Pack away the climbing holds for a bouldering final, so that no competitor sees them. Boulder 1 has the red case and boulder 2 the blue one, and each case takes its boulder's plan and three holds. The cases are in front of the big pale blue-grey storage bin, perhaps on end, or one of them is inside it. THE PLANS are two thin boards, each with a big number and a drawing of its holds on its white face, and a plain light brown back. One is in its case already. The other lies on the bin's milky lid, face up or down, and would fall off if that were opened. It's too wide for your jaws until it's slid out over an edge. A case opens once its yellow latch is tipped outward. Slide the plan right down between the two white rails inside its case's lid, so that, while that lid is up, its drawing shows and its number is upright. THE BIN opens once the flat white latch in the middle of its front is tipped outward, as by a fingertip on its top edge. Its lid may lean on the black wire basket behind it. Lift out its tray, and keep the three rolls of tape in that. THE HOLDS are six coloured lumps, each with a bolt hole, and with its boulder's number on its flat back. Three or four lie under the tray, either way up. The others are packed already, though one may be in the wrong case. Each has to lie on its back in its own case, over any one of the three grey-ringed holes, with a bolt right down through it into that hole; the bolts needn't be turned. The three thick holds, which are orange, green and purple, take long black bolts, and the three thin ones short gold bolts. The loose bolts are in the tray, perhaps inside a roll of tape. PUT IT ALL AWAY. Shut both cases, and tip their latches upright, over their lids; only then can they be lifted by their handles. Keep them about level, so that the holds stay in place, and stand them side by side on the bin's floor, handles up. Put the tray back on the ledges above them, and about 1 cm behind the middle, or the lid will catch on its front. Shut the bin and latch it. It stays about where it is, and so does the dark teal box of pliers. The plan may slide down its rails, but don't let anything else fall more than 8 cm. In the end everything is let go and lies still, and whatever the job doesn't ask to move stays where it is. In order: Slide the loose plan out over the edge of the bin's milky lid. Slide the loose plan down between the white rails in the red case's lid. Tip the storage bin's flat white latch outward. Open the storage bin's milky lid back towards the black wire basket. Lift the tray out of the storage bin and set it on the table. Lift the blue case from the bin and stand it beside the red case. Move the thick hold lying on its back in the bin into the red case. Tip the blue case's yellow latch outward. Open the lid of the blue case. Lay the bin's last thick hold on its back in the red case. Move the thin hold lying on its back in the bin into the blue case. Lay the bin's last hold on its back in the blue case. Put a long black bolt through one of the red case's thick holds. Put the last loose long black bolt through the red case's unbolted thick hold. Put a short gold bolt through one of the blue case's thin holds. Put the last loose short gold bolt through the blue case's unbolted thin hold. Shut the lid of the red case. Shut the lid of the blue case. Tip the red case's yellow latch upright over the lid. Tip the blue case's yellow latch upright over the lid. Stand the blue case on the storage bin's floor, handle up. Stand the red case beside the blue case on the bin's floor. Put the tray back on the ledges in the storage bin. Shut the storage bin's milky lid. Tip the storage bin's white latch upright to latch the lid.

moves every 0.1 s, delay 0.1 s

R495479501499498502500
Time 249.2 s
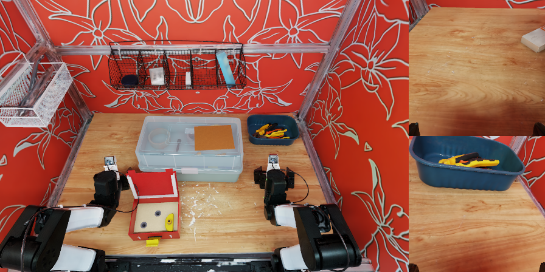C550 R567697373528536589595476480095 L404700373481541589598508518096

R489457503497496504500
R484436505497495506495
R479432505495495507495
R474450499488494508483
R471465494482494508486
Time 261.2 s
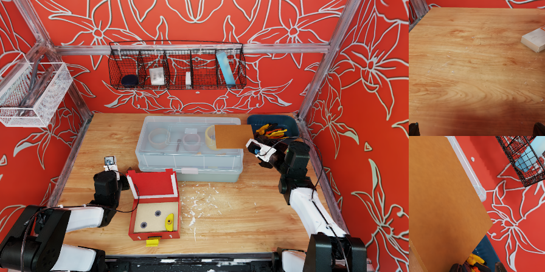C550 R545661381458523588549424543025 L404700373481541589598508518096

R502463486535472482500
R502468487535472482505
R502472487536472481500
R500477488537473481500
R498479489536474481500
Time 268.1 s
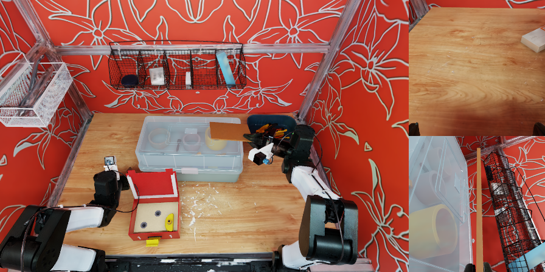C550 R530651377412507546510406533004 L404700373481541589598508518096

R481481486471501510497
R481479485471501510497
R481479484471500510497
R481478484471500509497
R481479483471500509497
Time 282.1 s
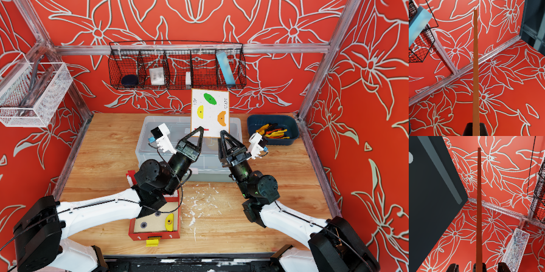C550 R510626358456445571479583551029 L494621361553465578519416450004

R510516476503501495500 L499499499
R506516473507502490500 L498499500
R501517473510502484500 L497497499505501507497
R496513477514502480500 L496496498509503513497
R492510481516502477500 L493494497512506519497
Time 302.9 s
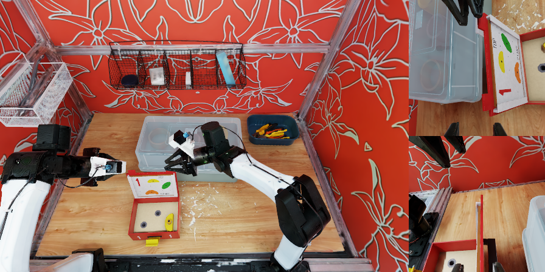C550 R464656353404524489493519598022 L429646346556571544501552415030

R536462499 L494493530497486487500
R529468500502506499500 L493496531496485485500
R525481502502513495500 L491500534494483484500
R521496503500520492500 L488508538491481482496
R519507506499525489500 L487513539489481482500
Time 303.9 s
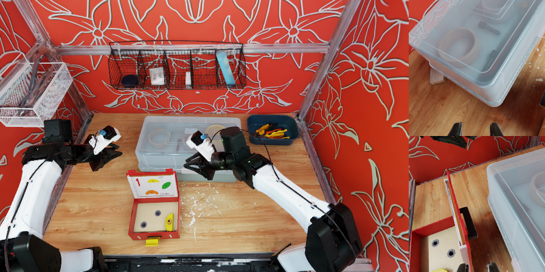C550 R480657354411539521530517594013 L420657368557562554554521418025

R515512511503534493500 L494528533488481483494
R515511511504535494500 L496530531488481483495
R515510511504536495500 L497531529488482483500
R516510509505536495492 L500527530488483483500
R517508509505537496492 L502523531488484482500
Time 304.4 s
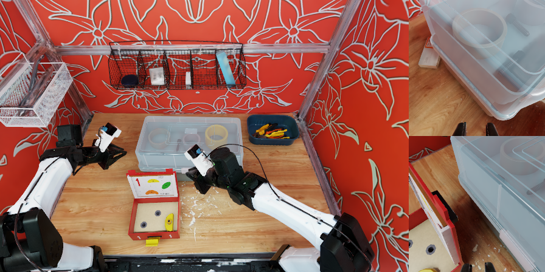C550 R481667351427550547559510580005 L418671377557561555573493432018

R514506508506538496500 L504521527489486480494
R511505507507538497500 L506522521489488478494
R511507522506531499500 L507522515489490477495
R515511539505524500500 L507520513490491476500
R516502538505518502500 L505517511490493476500
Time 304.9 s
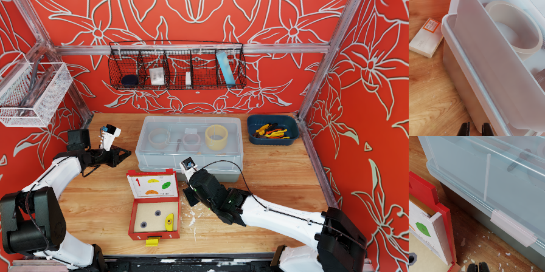C550 R480674348448553566579501562000 L419682383561557554578466448012

R513492526505512504500 L502514510491494475500
R507486513505508505500 L499512508490494475500
R505486509504506504500 L499511505490495475500
R506488507503506503500 L499509503490496475500
R506489507503506503500 L498508502490497475500
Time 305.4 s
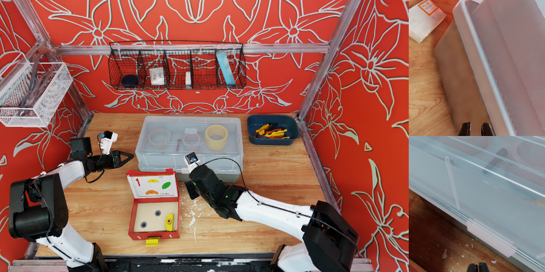C550 R482677356455553572585499553000 L420690384572546552567436463011

R505490506503505503500 L496506500490498475495
R503490504502504502500 L495505499489499475495
R502492502502502502500 L494505497488499475493
R501493501 L494506495488499475500
R500494501 L494506494487500476500
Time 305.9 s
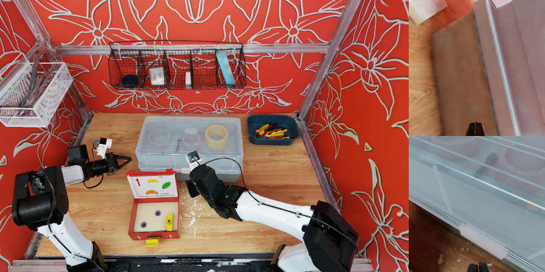C550 R484676358458550576587499549000 L418695383582529550543412481000

R500497500 L493506494487500476500
L494502495486501477500
L495501494485502477500
L504498496490502483500
L510497497494502490500
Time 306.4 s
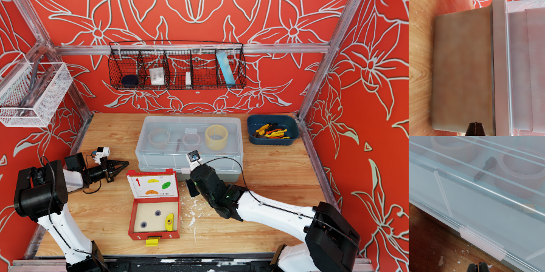C550 R484675358458549576588500548000 L415698380587513548515401500000

L513497499498502495500
L512496503
L513498503
L512501502
L511503502500500499500
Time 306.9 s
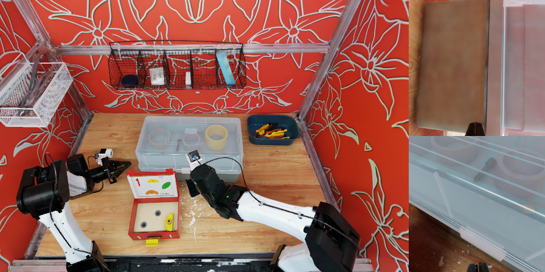C550 R484675358458549576588500548000 L419696379588509546508400503000

L510504503
L507504504
L504503505
L501503505
L501505505
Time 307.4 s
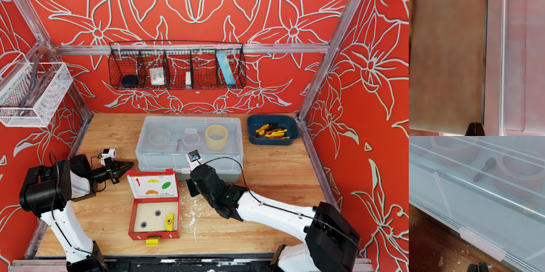C550 R484675358458549576588500548000 L421696378589507544507400503000

L501505504
L501505504
L500504503
L500502502
hold
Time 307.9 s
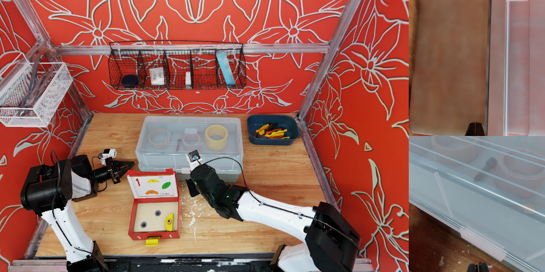C550 R484675358458549576587500549000 L422697379588508546507400503000

hold
hold
hold
R499502506
R497504512
R497506517
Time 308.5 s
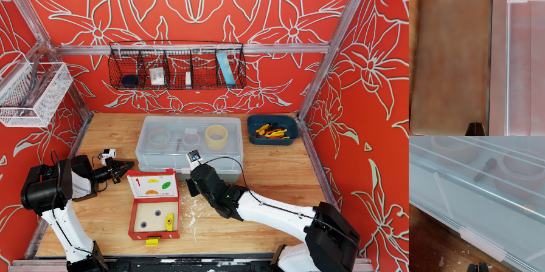C550 R484675358458549576588500548000 L421697380588508546508400503000

R496510519500500499500
R495510519
R495508519
R494508515
R494509510
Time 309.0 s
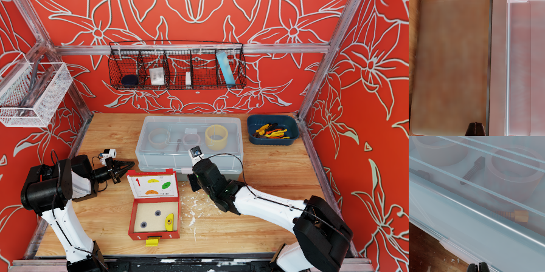C550 R486678365459550577588500547000 L421697380588508546508400503000

R493511505
R494514503
R497518502
R499522501
R500524501
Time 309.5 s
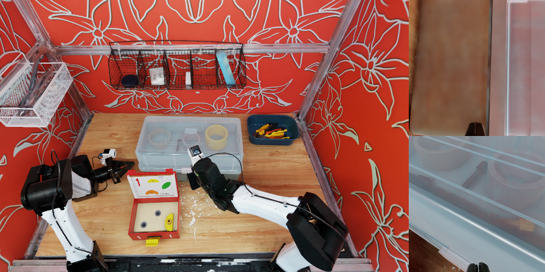C550 R484679366457548577588501548000 L421697380588508546508400503000

R500525500498501498500
R501522500498501498500
R501518500
R501514497
R502515494498501497500
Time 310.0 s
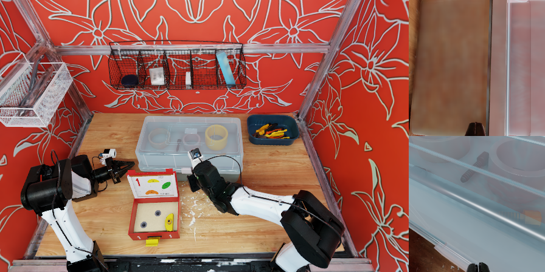C550 R484683366457547577587501548000 L421697380588508546508400503000

R502515492498501497500
R503515491498502497500
R503516488498502496500
R503516485497502496500
R503517483496501496500
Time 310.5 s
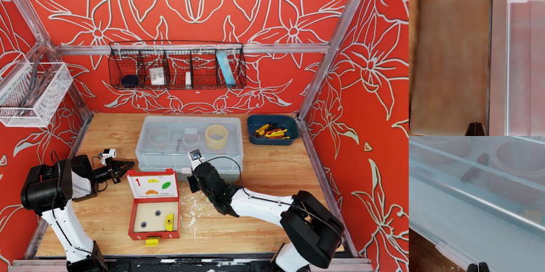C550 R484683366457546578588501548000 L421697380588508546508400503000

R504517483496501497500
R504514484497502497500
R503511484498502498500
R502508488498502498500
R503508492498503498500
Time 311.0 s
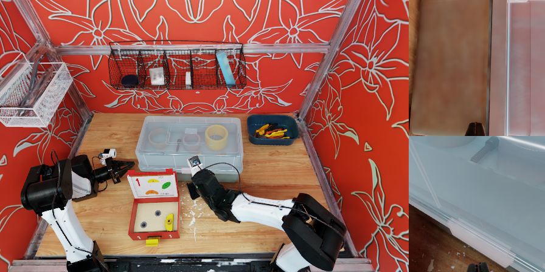C550 R483686360457548576587500549000 L422697380588508546508400503000

R503498493499503499500
R503488491499502499500
R503479489
R502474490
R500481493499503498500
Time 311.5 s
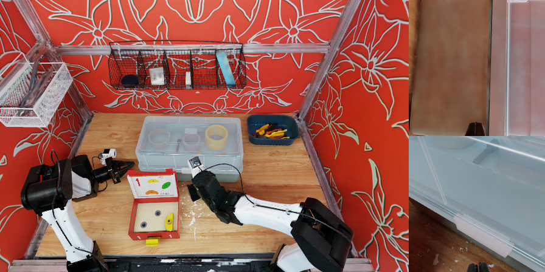C550 R484682358457548576587501549000 L422697380588508546508400503000

R501493495498503497500
R502504497497503497500
R503507497497502497500
R501504498498502498500
R501503499
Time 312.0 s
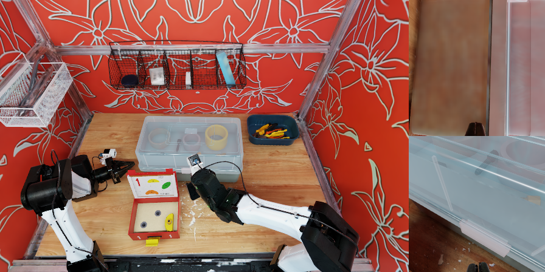C550 R484679357457549576587500548000 L422697380588508546508400503000

hold
hold
hold
hold
hold
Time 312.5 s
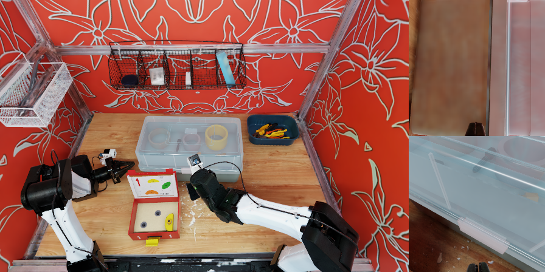C550 R484679356459550577588500547000 L422697380588508546508400504000

R499502500
R498508486498493497500
R498514472495487495500
R498515471495487495500
R501517465493483493500
R502518463492480492500
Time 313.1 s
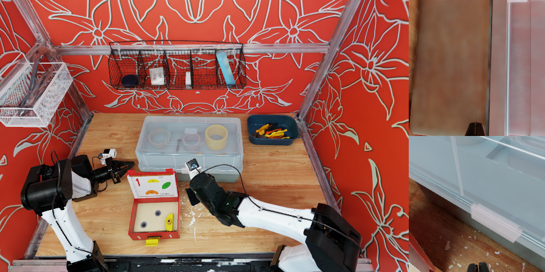C550 R483680351455553572585500553000 L422697380588508546508400504000

R503521459491476490500
R503523456491473489500
R502526457491472489500
R502528457490471488500
R499527463490471489500
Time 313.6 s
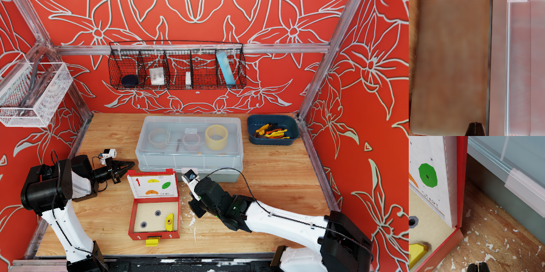C550 R483685340445563555569498572000 L422697380588508546508400504000

R497525470490471489500
R491528481492478493500
R485532490495485495500
R481534494497490498500
R478532497499493502500
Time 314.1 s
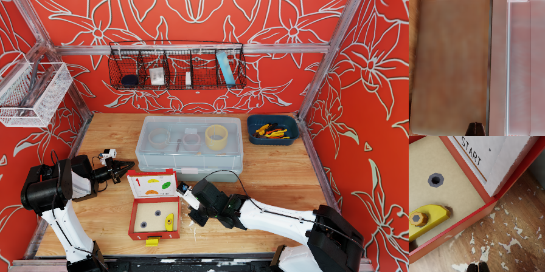C550 R481696333444575534551499586000 L422697380588508546508400504000

R477527495500495504500
R478526492501495504500
R480517492501497504500
R482511494500498504500
R482505497500499503500
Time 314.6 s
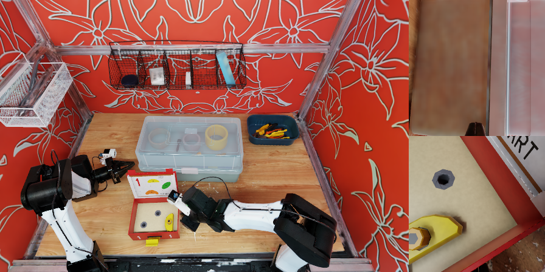C550 R473707331443576531546499589000 L422697380588508546508400504000

R478500497500499504500
R474495497500498505500
R470490496500497507500
R469488496500497508500
R470487496500496508500
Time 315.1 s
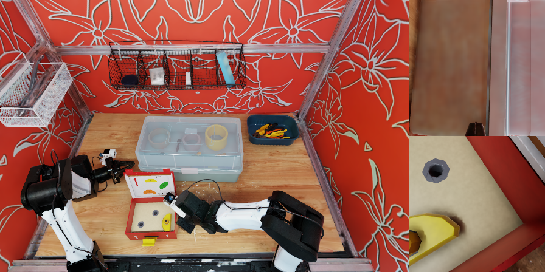C550 R470711331447578533549497587000 L422697380588508546508400503000

R471487496500496508500
R472487496500496508500
R475488496500497508500
R479488496500497508500
R493483497500497508500
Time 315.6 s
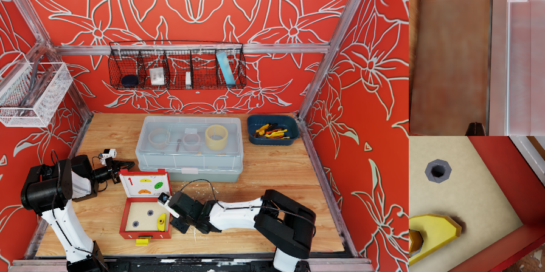C550 R465710331447578533549497587000 L422697379588508546508400503000

R506478498500496508500
R516470500501501508514
R525465502501505508507
R528471506501513506507
R529480507500518503500
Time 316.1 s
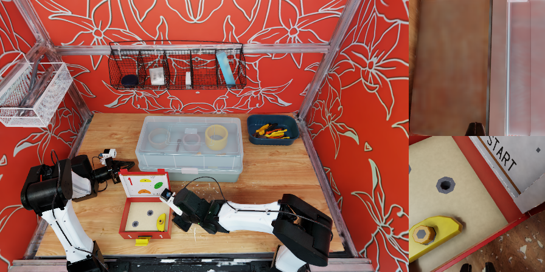C550 R467702331441573535549498587009 L422697379588508546508400503000

R529487509499523501508
R530487510499525501506
R529485510500526501509
R527480510501527502506
R520484509501520502500
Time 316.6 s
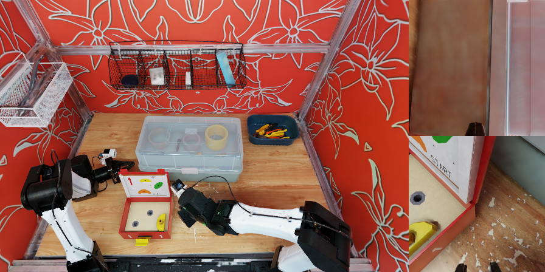C550 R476692335450569552572500569018 L422697379588508546508400503000

R513488506501513502500
R510495504501507501500
R507497501500503500500
R505496500
R504496500
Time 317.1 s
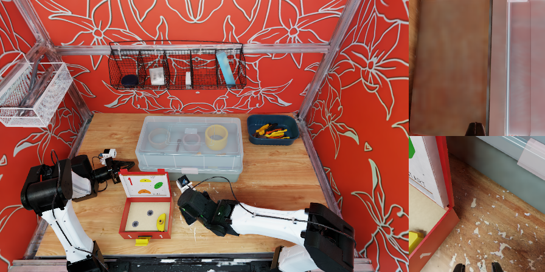C550 R479690337457569559581500559019 L422697379588508546508400503000

R503496500
R502498501
R501500501
hold
R501502500
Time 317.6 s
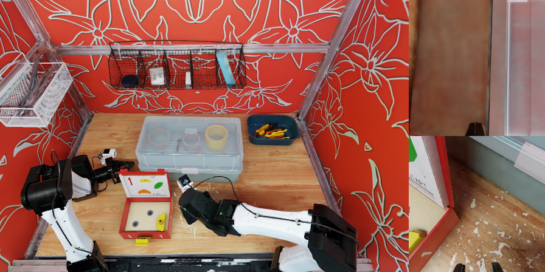C550 R480689337457568559581501559019 L422697379588508546508400503000

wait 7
R505497508502507500514
R509492516503514501514
R508488521504520501520
R504483523505523502514
R500482523506524503521
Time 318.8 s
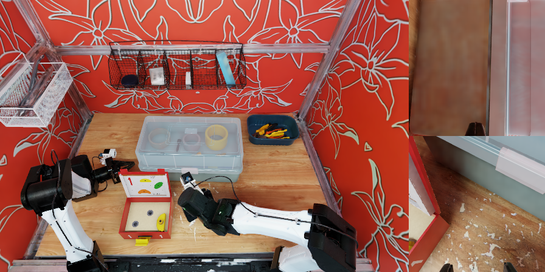C550 R482686340463566565587499549042 L422697379588508546508400503000

R500484522506525502514
R499485519505525501520
R498484518505525501514
R502487520505524501519
R505491520505522500513
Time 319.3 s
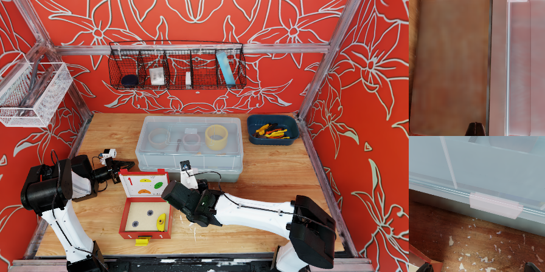C550 R479679349482560578598501522074 L422697379588508546508400503000

R507497516504518499507
R507502514503512498500
R506506512502507498500
R505507512501504498500
R503507513501503499500
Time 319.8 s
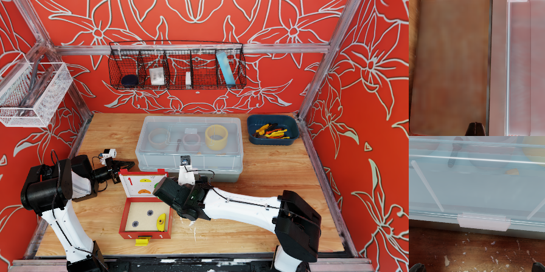C550 R480678353494557582600501507083 L422697379588508546508400503000

R500508512
R499510511
R499512511
R499511508500500497500
R499511505499500497500
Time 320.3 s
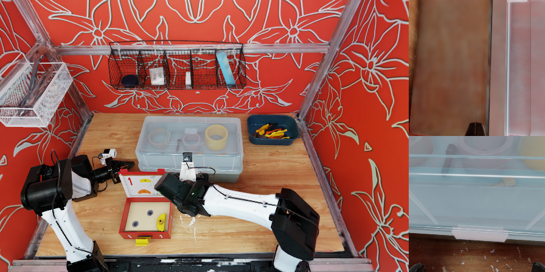C550 R481678357495556583600503504083 L422697379588508546508400503000

R499510502499499496500
R499509502499499497500
R499508502499499497500
R499508502499499497500
R500508501499499497500
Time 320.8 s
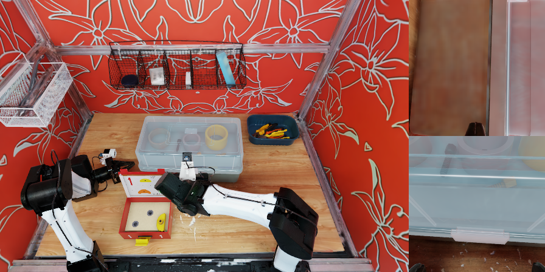C550 R481679357496556583600502504083 L422697379588508546508400503000

R500505501
R500502500
hold
hold
hold
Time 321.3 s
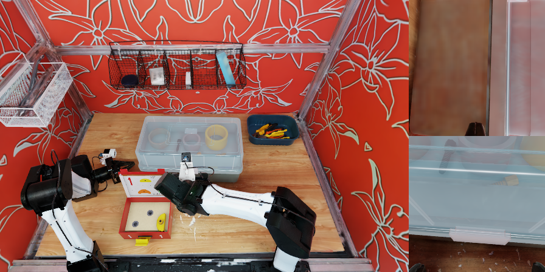C550 R480680358496557582600500504083 L422697379588508546508400503000

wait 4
R497506509
R496511519
R497513522
R497510520
R496505514
R496504512502499502500
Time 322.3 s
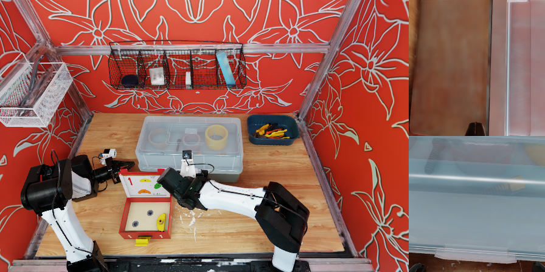C550 R481686364498558582600499503083 L422697379588508546508400503000

R497504507
R498502504
R498500501501499501495
R498500501501499502495
R498500501500499502492
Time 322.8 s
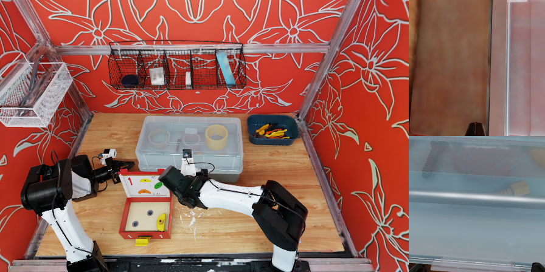C550 R481687366498557582600498503081 L422697379588508546508400503000

R497499501500499503492
R496499501500499503492
R496499501500499503492
R497499502500499503492
R498499502500500502492
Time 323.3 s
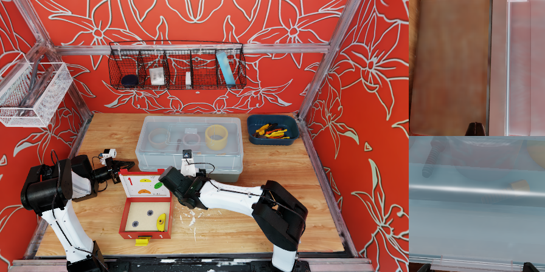C550 R481687366498557582600498504069 L422697379588508546508400503000

R499499502500500502492
R500499502500500501492
R500499502500500501495
R500499501500500501495
R500499501500500501506
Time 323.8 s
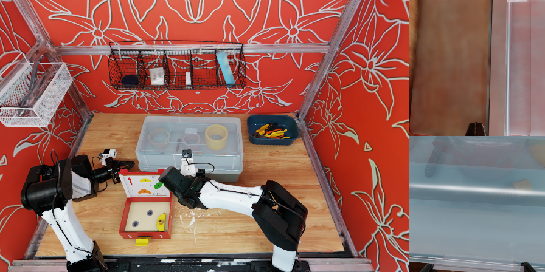C550 R481687366497557582600499504065 L422697379588508546508400503000

hold
R498496501505500501500
R497493501509500501500
R497493499514500501500
R497493496517501500500
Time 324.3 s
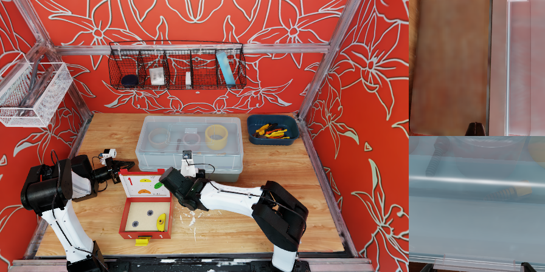C550 R481687366497554584600499505065 L422697379588508546508400503000

R497494494520501500500
R497496492522502500500
R499499491523502499500
R500501489524503499500
R501503490517503499500
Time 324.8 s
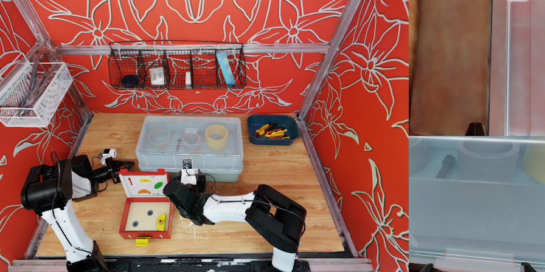C550 R481687365495535593600499506065 L422697379588508546508400503000

R501504491510503499500
R501504492505503499514
R501504493502503499513
R500503493502502499509
R499499493
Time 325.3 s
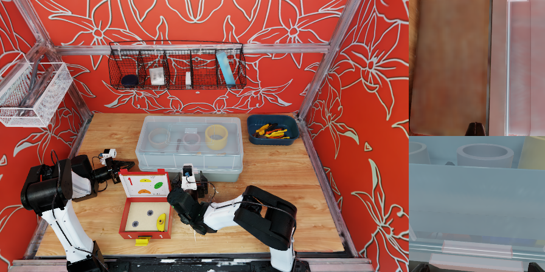C550 R481689364496522597600497505077 L422697379588508546508400503000

R499499493
R499500494
R500501490
R501502488
R501502487
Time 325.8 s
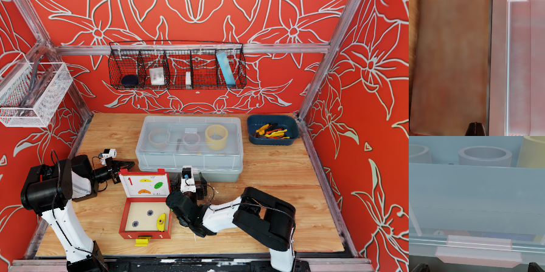C550 R481689362497520598600497504077 L422697379588508546508400503000

R502501488
R502500490
R503499490
R502498490
R503497491
